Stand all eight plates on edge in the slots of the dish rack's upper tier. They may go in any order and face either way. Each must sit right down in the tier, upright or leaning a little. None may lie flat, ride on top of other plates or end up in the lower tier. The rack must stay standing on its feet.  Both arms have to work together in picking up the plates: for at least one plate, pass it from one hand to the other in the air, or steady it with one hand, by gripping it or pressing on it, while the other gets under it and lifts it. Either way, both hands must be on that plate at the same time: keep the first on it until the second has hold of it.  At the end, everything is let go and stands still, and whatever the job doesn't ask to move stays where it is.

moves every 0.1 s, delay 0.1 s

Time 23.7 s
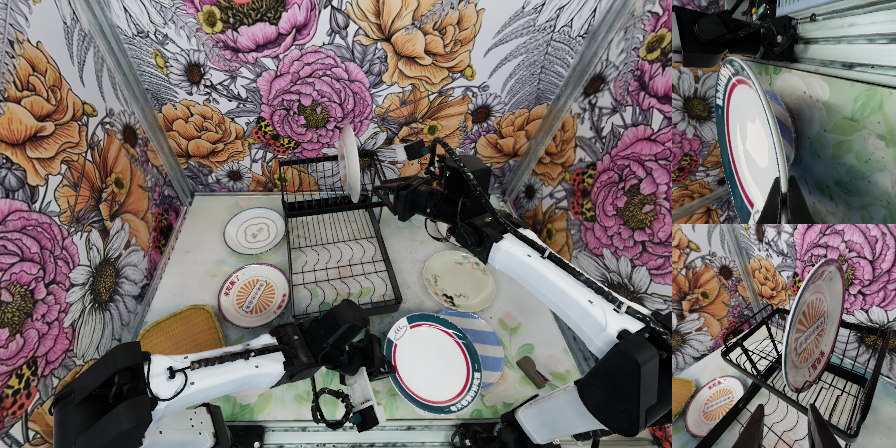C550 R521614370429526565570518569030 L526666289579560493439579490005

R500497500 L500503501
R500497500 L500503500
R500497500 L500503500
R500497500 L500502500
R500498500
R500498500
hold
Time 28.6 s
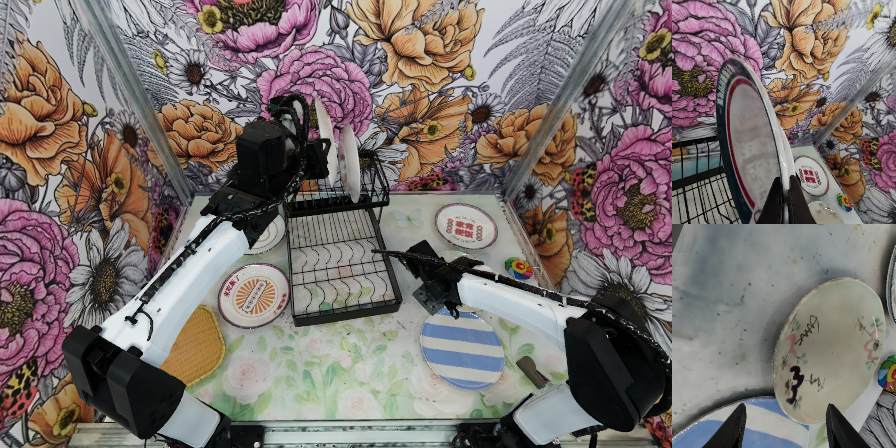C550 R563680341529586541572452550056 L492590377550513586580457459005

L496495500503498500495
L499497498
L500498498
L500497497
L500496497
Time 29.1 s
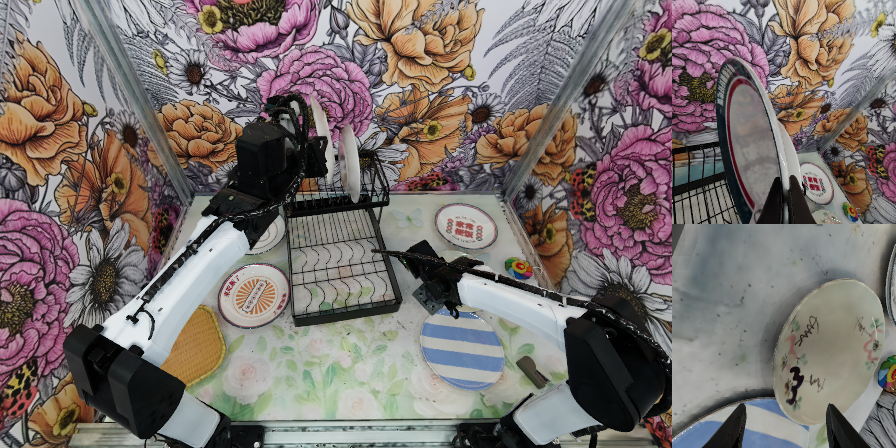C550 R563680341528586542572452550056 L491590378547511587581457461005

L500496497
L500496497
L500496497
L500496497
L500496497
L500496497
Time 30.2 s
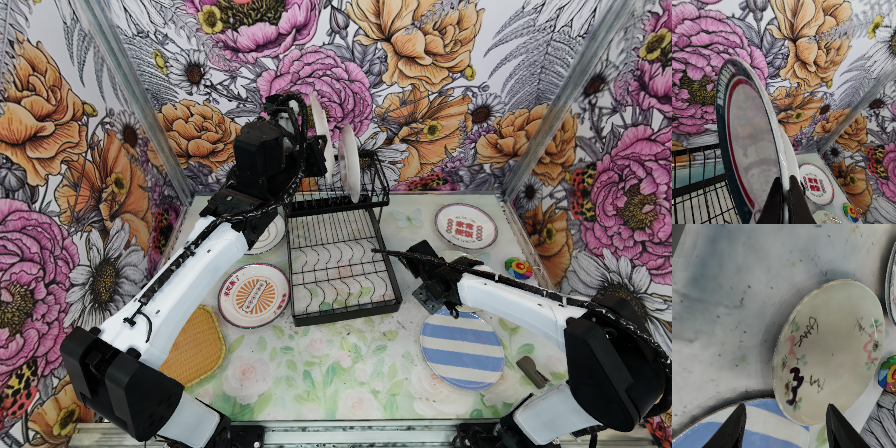C550 R563680341528586542572452550056 L491589378548510587582458460005

hold
R500503501 L500505503502499499495
R501507501 L500510506505498498495
R503514502501499500500 L500525509505498499495
R505521503 L500537511503498501495
R507524506 L502539511502498503495
R506524509501498499500 L502534510502498503495
R509524511 L502530509502498506495
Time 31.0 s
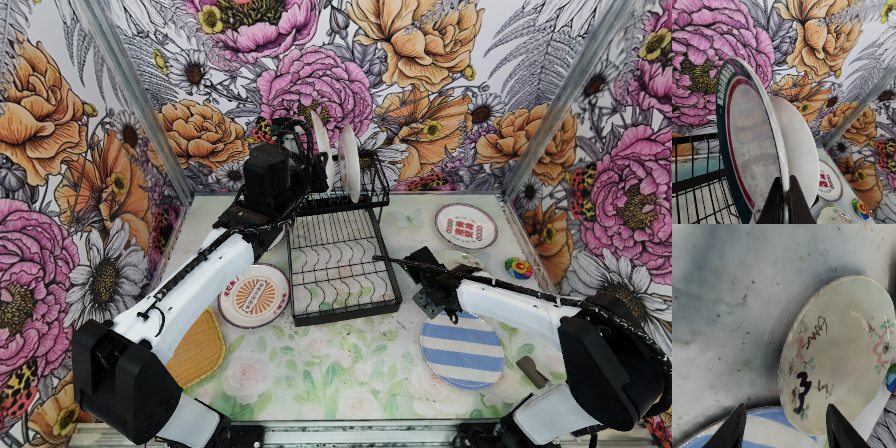C550 R564685341527586544572452549056 L491601379547511588583460461005

R510522511 L502532508501499509495
R511517512 L503530508499499509495
R511513512 L504528507498499508495
R511510511 L504523507498499505495
R511509509 L503522508498499504495
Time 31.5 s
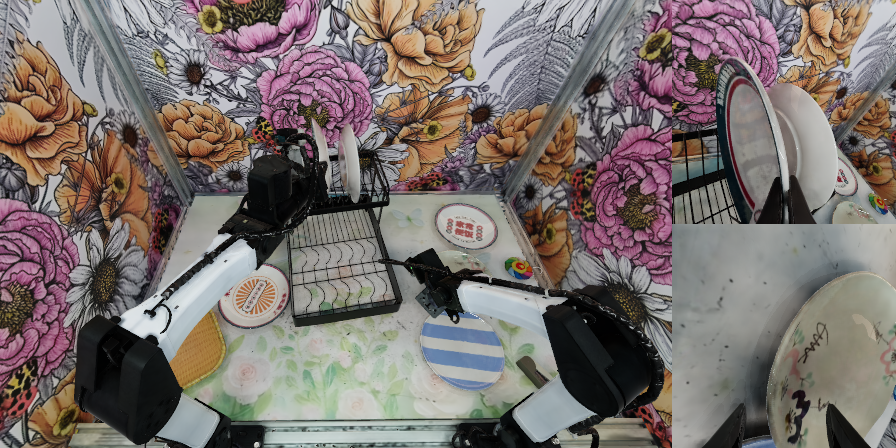C550 R568690345528585545573451548056 L491606379546512588586467460005

R509509507 L503522508497499503514
R507508505498498499500 L502522508497499503510
R504508502498498499460 L503523508496499503507
R503509501498498498460 L504532506492500503500
R504508501498499498462 L498538494489500504500
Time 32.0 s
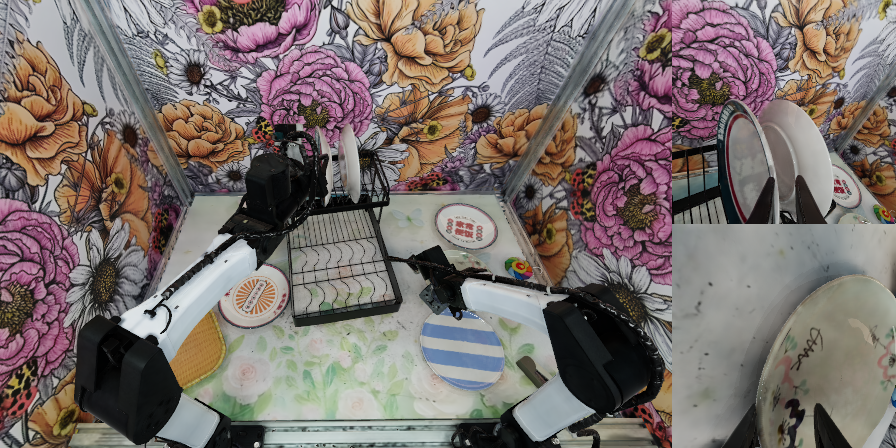C550 R570691346526585545573451549028 L490601380545505589586469459015

R504506502499499498483 L493538482488500505500
R505506502 L487532470489500504515
R505505502 L482513461493500502515
R504505501 L483501464496500501508
R503504500 L487504473495500501500
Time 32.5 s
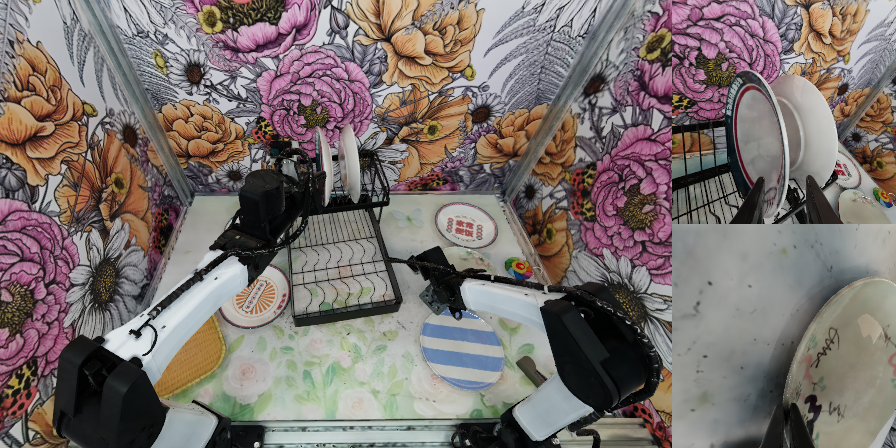C550 R570691347527585546572451549005 L486605370545509589586469460029

R507493498502502491496 L494516486493500502500
R512483498506503485496 L498528495490500504500
R510470498507503480496 L499532498489500504500
R507459499509503477496 L499528499490500504500
R499446506511502479497 L499527499490500504500
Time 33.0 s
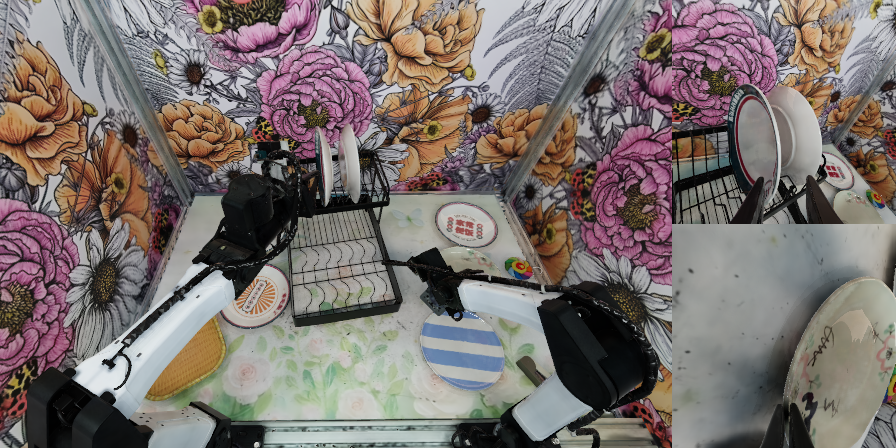C550 R572690346535581547567443549005 L485602367545506589586469459029

R492435516515502483497 L500526498491500503500
R489434521517502486497 L500524499492500503500
R491436521518503488498 L500517499494500502500
R495446518517504490498 L499508499496500501500
R498454514515504491498 L500502500
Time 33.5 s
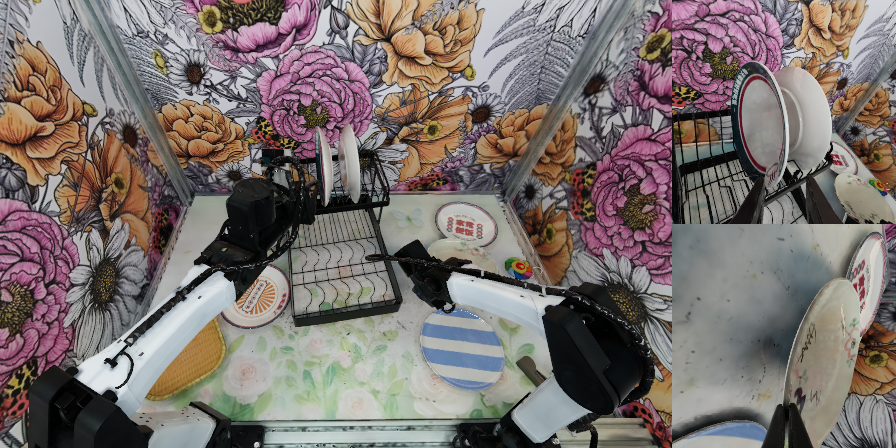C550 R566676350544572554556431547004 L484609367544515588587469462029

R501463510513504493498
R501467509512504494498 L500497500
R501468509512504495498 L500496500
R501468510513504496498 L500496500
R494458513514502504498 L500496500
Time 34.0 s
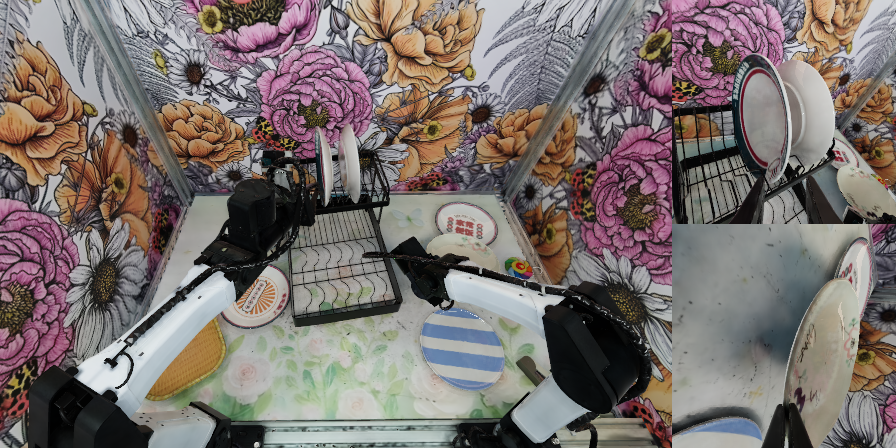C550 R566675350546571553554430547004 L484610367544516588587469462029

R487449516515501513498 L500496500
R482434520519498526498 L500496500
R478423520521495539498 L500496500
R477410521524493547498 L500496500
R475401525526491551498 L500496500
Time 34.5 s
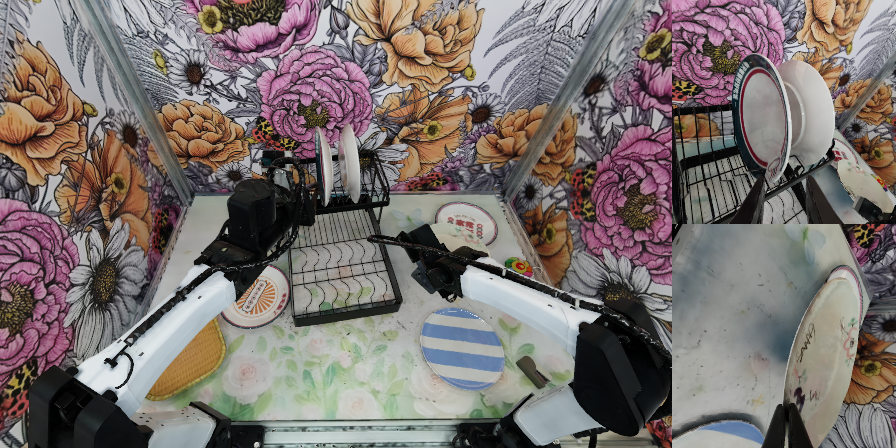C550 R562664353529574561567439542004 L484610367544516588587468462029

R473399526528488550498 L500496500
R472397525530487550498 L500496500
R474399521529486545498 L500496500
R475399518529486541498 L500496500
R477401516529487535498 L500496500
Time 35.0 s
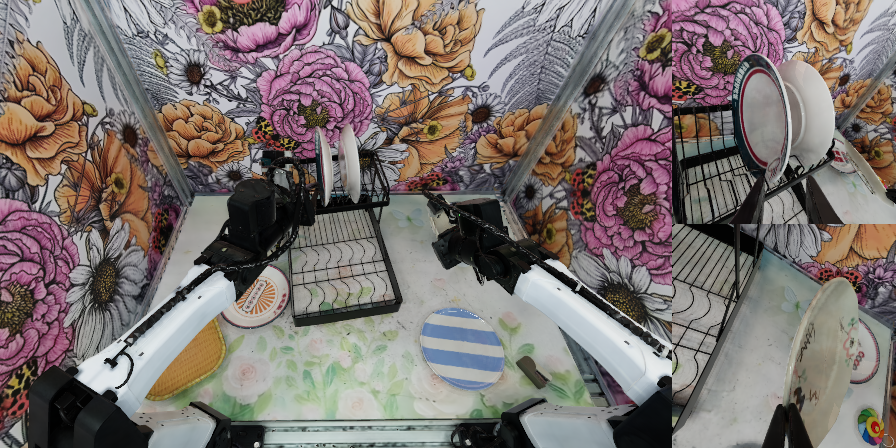C550 R560644358489568573588473538004 L484610367544516588587468462029

R480402514530488531498 L500496500
R484409512528491525498 L500496500
R487415510527493520498 L500497500
R488421509526494515498 L500498500
R489425507525494512498
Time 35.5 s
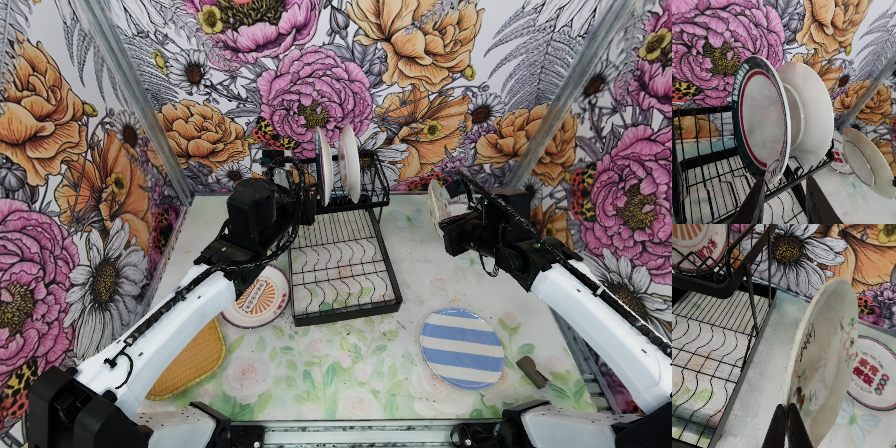C550 R559635361472558576591491540004 L484609367544516588587468462029

R489428506525495510498
R490428506525495509498
R491428507525496509498
R491429506524496509498
R492433507523496508498
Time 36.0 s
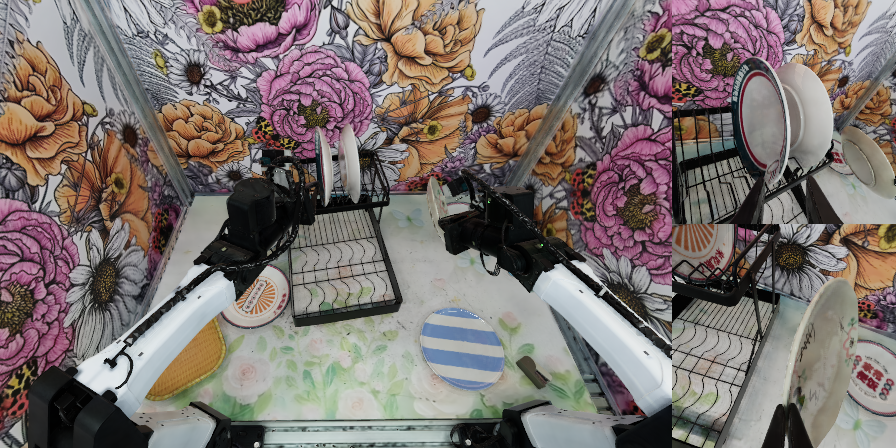C550 R558632361469555577591494541004 L484609367544516588587468462029

R494445508520497506498
R495465509515499504498
R497484509509500502498
R498495508504500501498
R499500506
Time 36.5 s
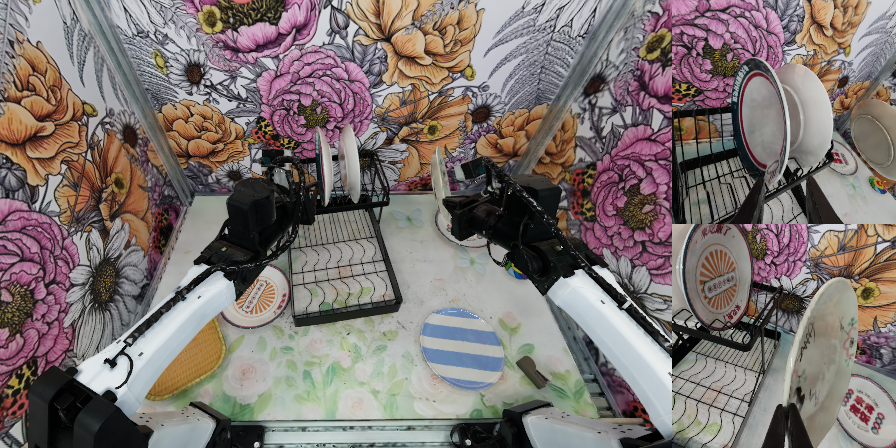C550 R556616362464538585590492542004 L484609367544515588587468462029

R499503505
R499504504
R500506503
R500506501
R500504500
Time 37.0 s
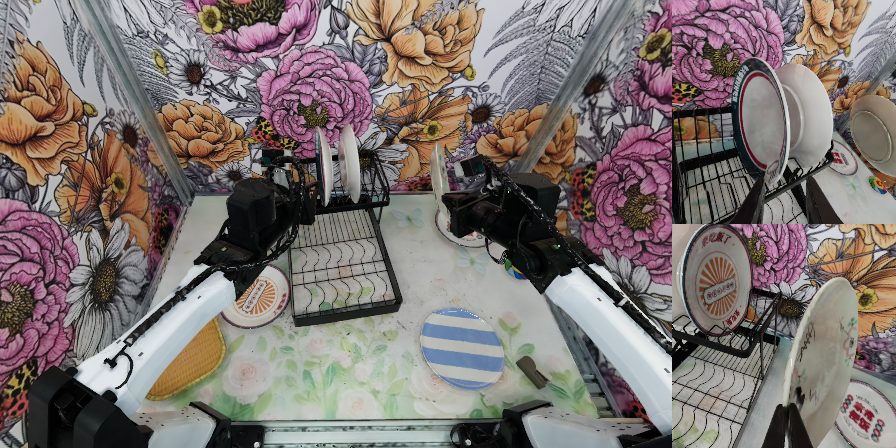C550 R556616363463537585590491542004 L484609367544515588587468462029

R501503499
R501503499
R501503499
R500503499
R500503499
R500503499
R501503499
R500503499
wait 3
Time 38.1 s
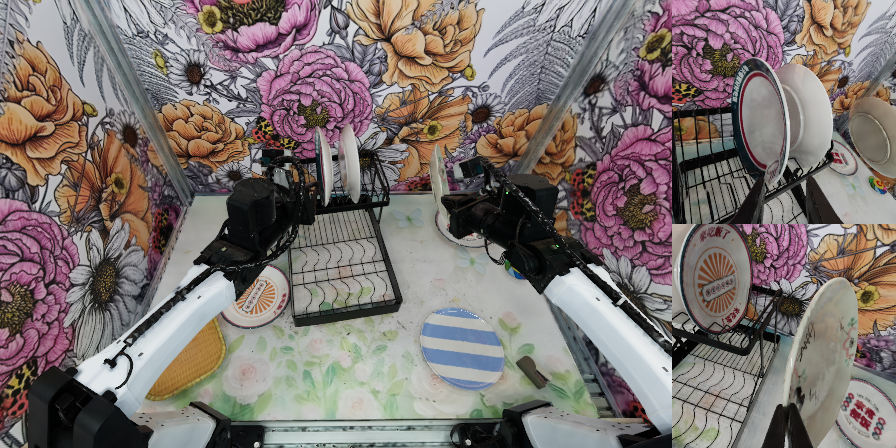C550 R556617363463538585590491542004 L484609367544515588587468462029

hold
R500499500 L504503492504505507500
L507507484509510515500
L520520476513517525494
L532533472516522532494
L545544470518526537500
L550550468519528539500
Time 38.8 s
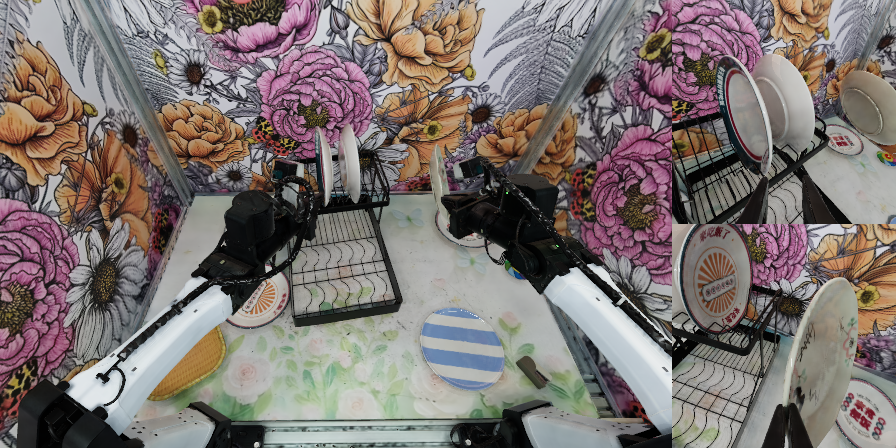C550 R556617363463538585590491542004 L491614359556516582583497444024

L550549465521528539500
L548549465523529538500
L547554464524530537500
L546560464524530537500
R509514499497507491498 L546566461524531536500
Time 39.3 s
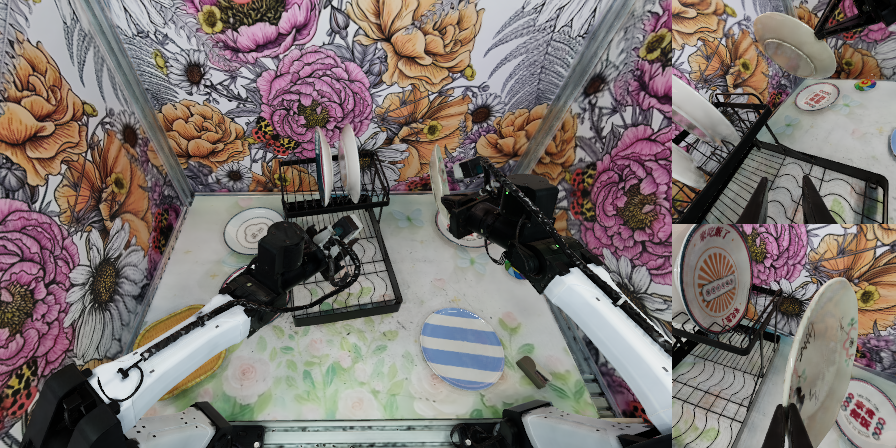C550 R556617363463538585590491542004 L508628345572524565553541426024

R517529498493513482498 L545568459525533534500
R522550494487517470498 L542568458526534532500
R522568489481519462498 L539568457526534531500
R522579487478519456498 L536566456527534529500
R525584485476519452498 L534565455527535528500
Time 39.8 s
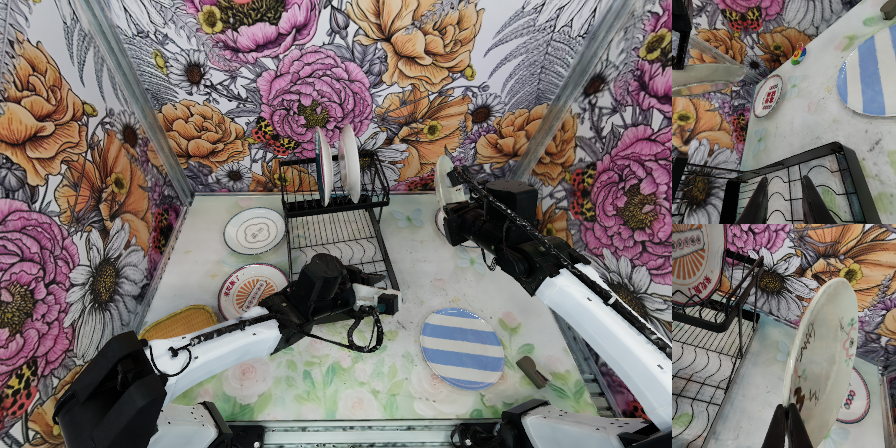C550 R558628362488552584590471531004 L527651326583540540494577436024

R529583481477518450498 L529563457526534526500
R531577478478517449498 L526561459524532524500
R531565477481514452498 L522555463521529521500
R531554478483512455498 L519550467519526518500
R530543480487510461498 L516543475515521514500
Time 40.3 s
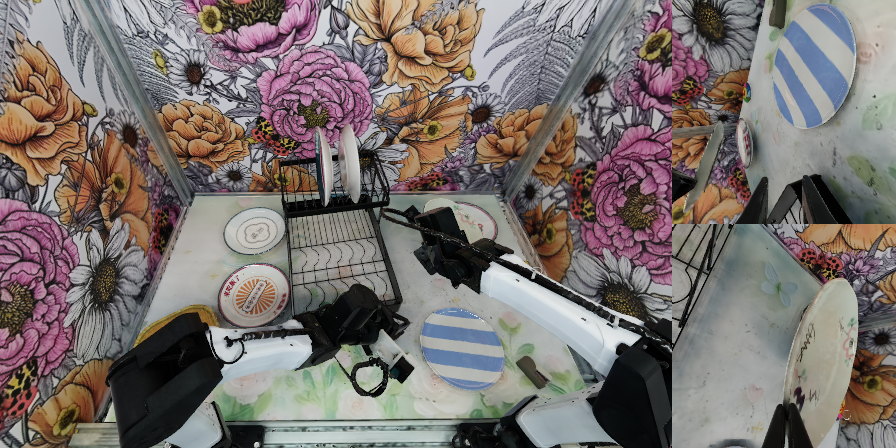C550 R559655358525568569573440533004 L538671311582554521452583472024

R528536481489508464498 L515537481513517511500
R527530481491507470498 L511531488508511508500
R526527481491506474498 L507527492504507507500
R526519481493505478498 L503521497501503505500
R526512483494505480498 L501516499500501504500
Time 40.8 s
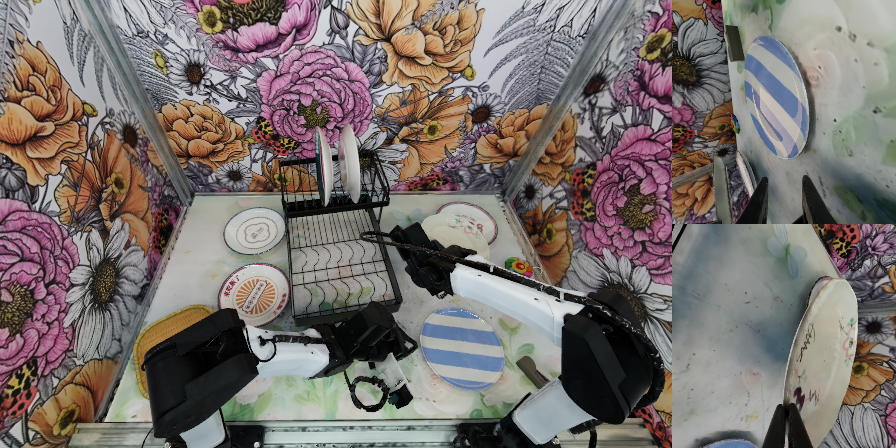C550 R560665357537567564563431536004 L541679305580558515443581489024

R524507484495505482498 L500513499499501503500
R523505486496505482498 L500513499499500503500
R523505486496504483498 L499514498498500504500
R523505485496504483498 L499515498498500504500
R522505486495504484498 L499513498498500504500
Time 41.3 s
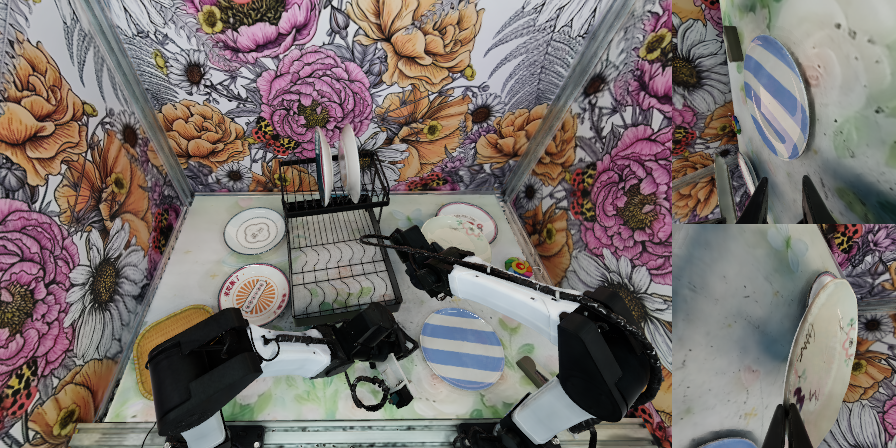C550 R562667356540566563561429536004 L542680305580559515442581490024

R519503488496504485498 L499509499498500503500
R517500491497503488498 L499504499
R514498493498503491498 L499503499
R510497495499502494498 L498504499
R507497497499501496498 L498504498
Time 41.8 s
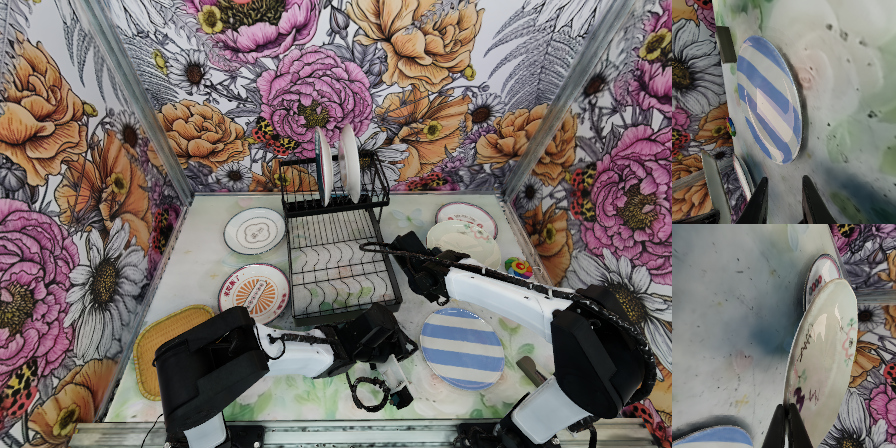C550 R566668354549563560553424537004 L542682305579560514441580489024

R504498498 L498502499
R502499499
hold
hold
hold
